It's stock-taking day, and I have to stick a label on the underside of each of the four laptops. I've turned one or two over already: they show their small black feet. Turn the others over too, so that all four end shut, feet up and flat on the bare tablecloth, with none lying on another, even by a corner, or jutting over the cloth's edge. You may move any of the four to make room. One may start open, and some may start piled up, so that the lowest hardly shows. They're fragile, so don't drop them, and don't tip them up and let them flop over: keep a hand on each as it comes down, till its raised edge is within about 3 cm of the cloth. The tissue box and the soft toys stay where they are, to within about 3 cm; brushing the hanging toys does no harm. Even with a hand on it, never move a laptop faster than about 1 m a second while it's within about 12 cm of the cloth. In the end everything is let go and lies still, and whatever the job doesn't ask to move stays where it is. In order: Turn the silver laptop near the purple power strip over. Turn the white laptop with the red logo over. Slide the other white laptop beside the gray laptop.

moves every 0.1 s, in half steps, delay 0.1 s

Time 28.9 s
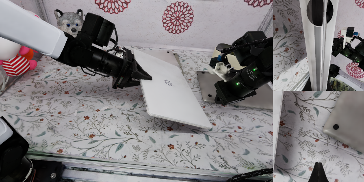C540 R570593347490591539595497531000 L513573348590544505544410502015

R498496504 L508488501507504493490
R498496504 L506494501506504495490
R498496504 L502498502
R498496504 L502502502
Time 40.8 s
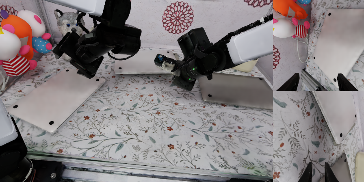C540 R542590376493572569542439567022 L451566355433562541569573504069

R452482552526484482500 L445520421478472474500
R447484555530484479507 L445528419485472467507
R443482559534484477506 L445542419491474463507
R452482552528488481500 L460552429485478467500
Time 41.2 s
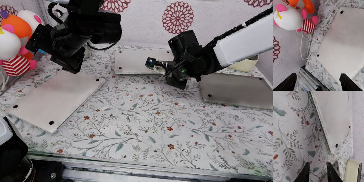C540 R535591380494566575528429565031 L439561350434564540574566516079

R448484553530488481506 L489550447481486472500
R447480555534488479506 L517552462474492478500
R452482548531490485500 L523558464468496483500
R452486544531492485506 L521556462466496483500
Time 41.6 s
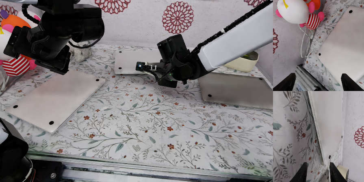C540 R528592386494558581514420558038 L433560347437565542577559525081

R456484544531494487506 L521556462466496483500
R454482544531494487500 L521552464468496483500
R463484535523496492500 L521544466472496480500
R469482531524498494506 L519536470476496480500
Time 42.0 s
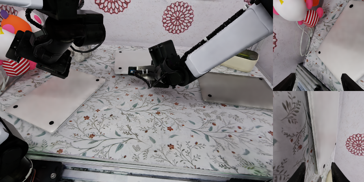C540 R522593389494550586504414551044 L434563346436567538576561522081

R473482531522500496506 L518528474480496482500
R470486529522500496500 L516522478483496485500
R472492525518500496500 L512518481487498489500
R474490524518500498500 L509512485489498491500
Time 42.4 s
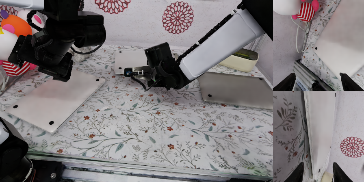C540 R519592392494545589499411545049 L435566344439572533579558520081

R474490524518500498500 L505506490493498495500
R474490524518500498500 L501502494
R480490520514502501500
R485490517512502501500
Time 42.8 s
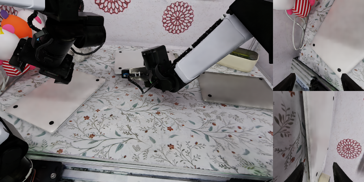C540 R516593393494540591496409540049 L436567342441575529581557518081

R489490515510502503500
R489490515508502503500
R491494513506502503500
R491496513506504503500
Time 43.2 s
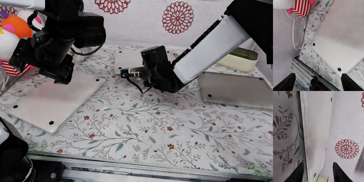C540 R516592394494538592495408538049 L436567342441575529580557518081

R493498509506502503500
R494498505
R498496502
hold
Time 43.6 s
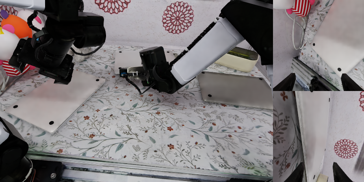C540 R515591395494536593497407536049 L436567342441575529580557518081

hold
hold
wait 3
R486514503
R471526509500502502500
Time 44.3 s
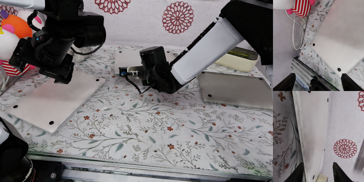C540 R515591395494535593497406535049 L436567342441575529581556518081

R471542515500500500500
R479550516
R496542524498500500500
R499528538498500500500
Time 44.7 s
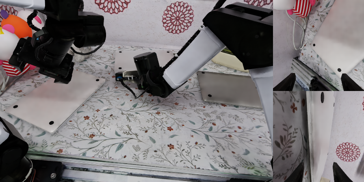C540 R510598397494536593496407536049 L436567342441575530580557518081

R496510551
R499502558
R504504544
R504510528496498498500
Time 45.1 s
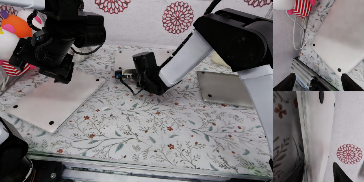C540 R509599404494534594498406534049 L436567342441575530580557518081

R501496514498498500500
R499474514500500502500
R498442518507500507495
R496412522513502511495
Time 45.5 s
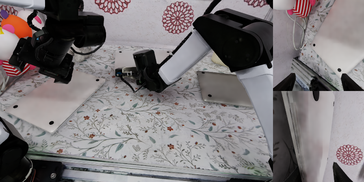C540 R509599406495535594497406535048 L436567342441575530580557518081

R496398522513500513486
R496386524513500513489
R497368530517502515486
R495354539520502516491
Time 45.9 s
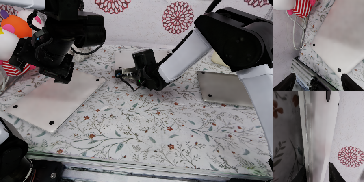C540 R509600406495539592494408539033 L436567342441575530580557518081

R495360539522502518488
R498362542524502520493
R504368546524504518500
R506376546522504518479
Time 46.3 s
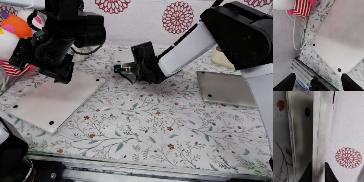C540 R508595408494540592494408539021 L436567342441575530580557518081

R506380544520506518479
R505392536515504515482
R502416520509500507485
R501398514511500509485
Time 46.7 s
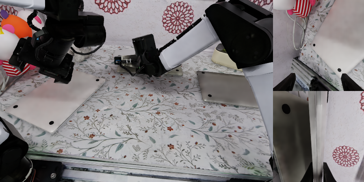C540 R508590412494537593499407537016 L436567342441575530580557518081

R503382510515500509485
R503384510515500509490
R501388508517500509490
R501390510519502508490
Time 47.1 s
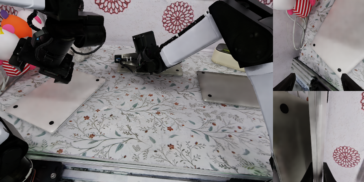C540 R509588412494539592499408539016 L436567342441575530580557518081

R499392510519502510490
R499392510519502510490
R501392510519502510490
R499396512521502510490
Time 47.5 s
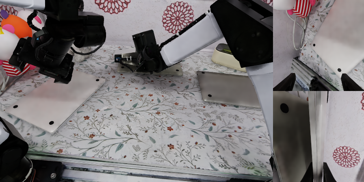C540 R509588411494540591498409540016 L436567342441575530580557518081

R497400514521502512490
R495406516523502514490
R494412519524504516490
R494420521524504518490
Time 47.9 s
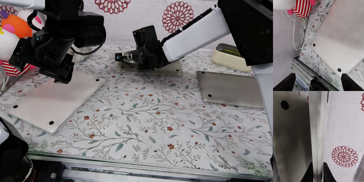C540 R509585410494542591495409542016 L436567342441575530580557518081

R494432519522504516490
R495448516519504514490
R497464514515504511490
R499478510513502509490
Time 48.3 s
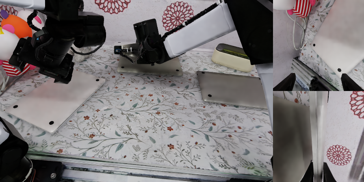C540 R509578412493536593499407537016 L436567342441575530580557518081

R499484508509502507490
R498492504507500505490
R496498502
R496500500
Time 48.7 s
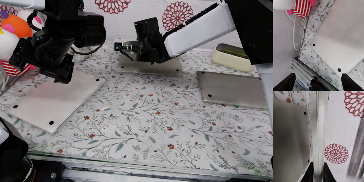C540 R509575413494533594502406533016 L436567342441575530580557518081

R496500500
R496502500
R500502480500500500490
R505504461498502498490
R508508433496504496490
R510508413493506495490
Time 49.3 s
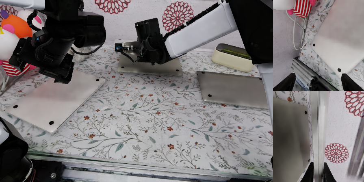C540 R510576411495534594501406534016 L436567342441575530580557518081

R504504413496506496490
R504506411494506497490
R510514409494508497490
R522526408491510493490
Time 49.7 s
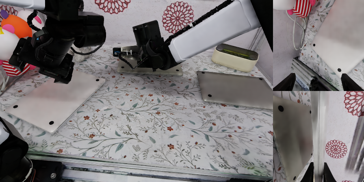C540 R509574399495534594501406534016 L436567342441575530580557518081

R528534403489512489490
R532540403487514487490
R534542403487514485490
R537544400486514483490
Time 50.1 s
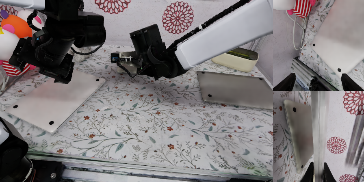C540 R509573385496535594502406535016 L436567342441575530580557518081

R541546398488516479490
R545548402488518477490
R551552401490518473490
R559554400489520471490
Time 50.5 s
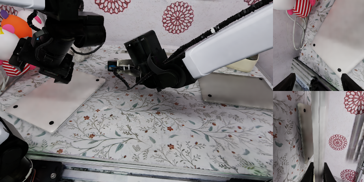C540 R509573371496537593503407537016 L436567342441575530580557518081

R562556412491520469490
R569556414493522464490
R574558411494522460490
R579566415496522458490
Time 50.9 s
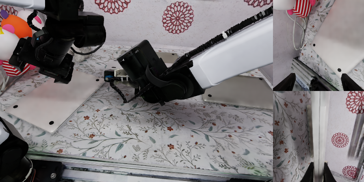C540 R508574359497539592504408539016 L436567342441575530580557518081

R582572424498520456490
R584576446502520456490
R587576462504520453490
R586572478506520453490
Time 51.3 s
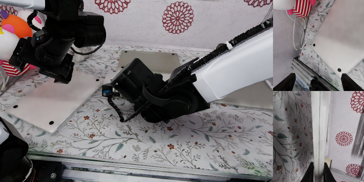C540 R508579348497542591505409542016 L436567342441575530580557518081

R581572487506520451490
R577578489504518449490
R573584487502514450490
R573582483496510450514
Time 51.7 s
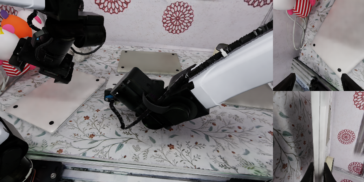C540 R510583347499542591506410542016 L436567342441575530580557518081

R571580482492506451507
R570584480492508453513
R570602476485506449500
R572618474483504449514
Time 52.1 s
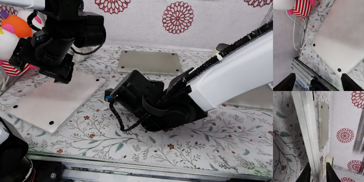C540 R510582348500539592508408539028 L436567342441575530580557518081

R574632471483504447510
R576628469481504445513
R578630471481504445508
R580628471483504447505
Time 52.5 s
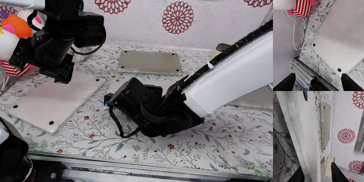C540 R509587347499539592507408539045 L436567342441575530580557518081

R580622471483504447506
R580614473483504445506
R582614473483506445500
R582620473483506447500
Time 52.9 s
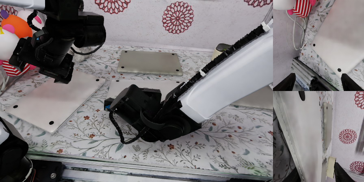C540 R509590347499539592508408539054 L436567342441575530580557518081

R584620472481504445500
R586612472481504445500
R588608470481504445500
R588612468481504445500
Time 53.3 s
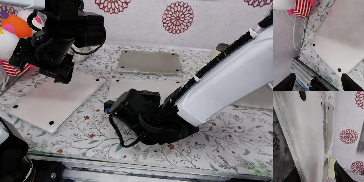C540 R509593347499538592508408538054 L436567342441575530580557518081

R588612468481504443500
R588610468481506443500
R588604456483506443500
R591598442483506443500
